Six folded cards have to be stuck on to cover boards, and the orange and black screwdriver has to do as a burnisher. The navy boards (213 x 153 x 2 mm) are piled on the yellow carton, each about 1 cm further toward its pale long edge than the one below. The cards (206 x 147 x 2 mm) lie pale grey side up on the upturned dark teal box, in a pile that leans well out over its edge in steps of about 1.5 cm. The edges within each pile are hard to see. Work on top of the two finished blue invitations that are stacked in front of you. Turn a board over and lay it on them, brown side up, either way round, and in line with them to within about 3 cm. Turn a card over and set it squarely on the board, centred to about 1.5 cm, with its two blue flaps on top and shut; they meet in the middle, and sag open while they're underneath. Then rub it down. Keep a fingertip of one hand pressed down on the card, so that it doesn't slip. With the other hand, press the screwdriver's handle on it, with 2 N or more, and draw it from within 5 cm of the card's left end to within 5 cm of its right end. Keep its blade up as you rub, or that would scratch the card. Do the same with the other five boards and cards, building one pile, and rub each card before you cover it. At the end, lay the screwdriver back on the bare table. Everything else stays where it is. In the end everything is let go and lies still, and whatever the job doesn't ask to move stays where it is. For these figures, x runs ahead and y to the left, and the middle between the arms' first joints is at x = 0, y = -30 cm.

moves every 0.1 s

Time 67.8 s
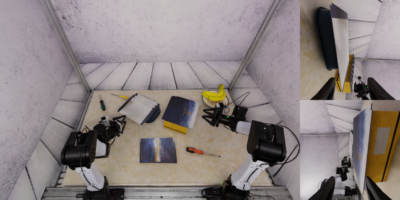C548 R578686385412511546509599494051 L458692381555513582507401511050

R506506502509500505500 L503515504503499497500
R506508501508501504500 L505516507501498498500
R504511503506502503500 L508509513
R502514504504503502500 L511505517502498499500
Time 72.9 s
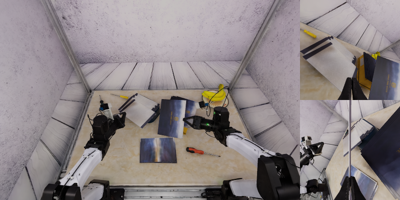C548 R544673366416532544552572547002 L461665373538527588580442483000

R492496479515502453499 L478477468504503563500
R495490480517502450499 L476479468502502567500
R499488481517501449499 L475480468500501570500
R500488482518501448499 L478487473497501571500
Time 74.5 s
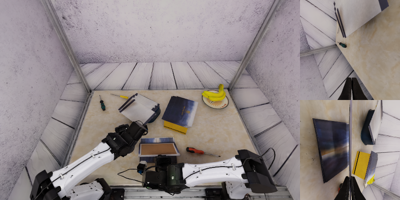C548 R507685322487561578500421562002 L458672353470556577522583448000

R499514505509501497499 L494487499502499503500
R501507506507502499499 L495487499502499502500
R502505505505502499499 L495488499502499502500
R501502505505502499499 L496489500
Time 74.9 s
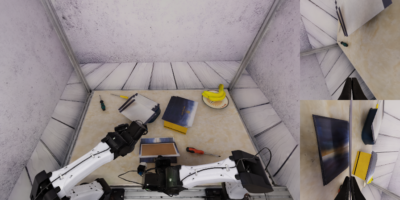C548 R508688322488559580498420560002 L457670353469555577521583449000

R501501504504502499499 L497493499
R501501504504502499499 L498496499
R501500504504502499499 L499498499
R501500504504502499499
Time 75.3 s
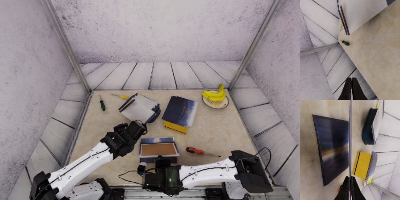C548 R508688322489559580498419559002 L456669353468554577520584450000

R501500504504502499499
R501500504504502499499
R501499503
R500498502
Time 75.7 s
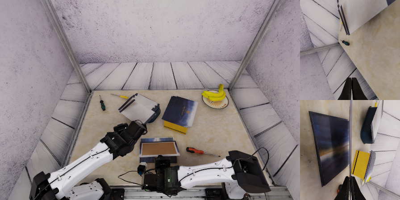C548 R508689323491557582497418557002 L456669353468554578520584450000

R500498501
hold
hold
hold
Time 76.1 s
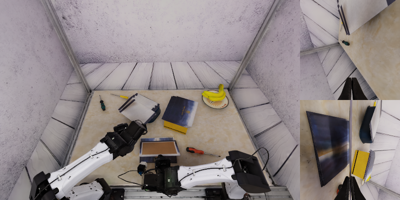C548 R508689323491556582498417556002 L456669353468554578520584450000

hold
R497501500500499502499
R495502500500499503499
R494507501501499504499 L505502502500500494500
R495512502501499504499 L510504503500500489500
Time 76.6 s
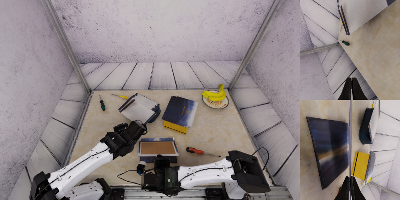C548 R507689323488555583502417556002 L457669353468554578521584450000

R496519503 L518508508500498473500
R495523503 L524512512500496458500
R493527504 L524515519500492443500
R493529505 L524518523499489433500
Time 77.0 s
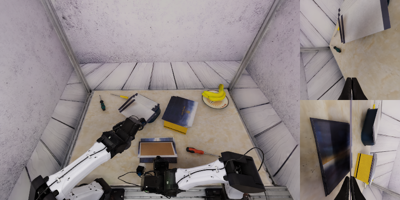C548 R506695324488552584502415553002 L460672356484562577553571454000

R493533505499499502514 L524519525498488427500
R493539505496499502513 L526517527499489424500
R496539504495499500510 L526511527500490422500
R497535504495499499500 L525505528501491422500
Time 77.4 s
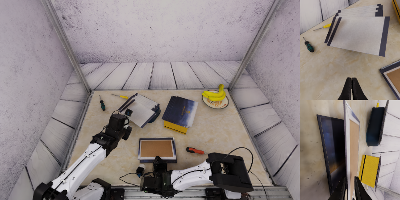C548 R505705326489551585501415552014 L461681364512565575593519469000

R499526502496499499500 L522499527501493423500
R502521501496499498500 L519498526501495426500
R506514496496500498500 L514499521500497431500
R509510492496502498500 L511497518499499436500
